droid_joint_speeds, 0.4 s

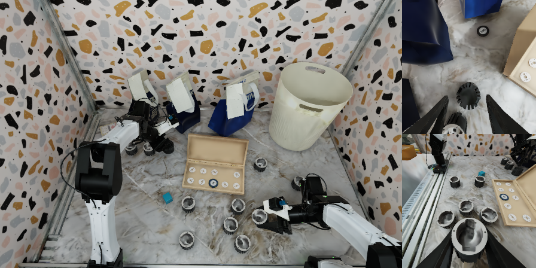R joints 1 69 27 -39 -61 -81, 168 -153 93, 6 88 -47, 100 -6 2, 50. L joints -5 124 95 -35 26 48, 500 186 70, 35 -48 -80, -85 -53 -5, 65. Camera -109 53 868, 63 -1 -78, 0 -100 2

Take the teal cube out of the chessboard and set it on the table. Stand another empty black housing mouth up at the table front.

[0.02, 0.24, -0.22, 0.50, -0.01, 0.05, 0.61, 0.00, 0.00, 0.00, 0.00, 0.00, 0.00, 0.30]
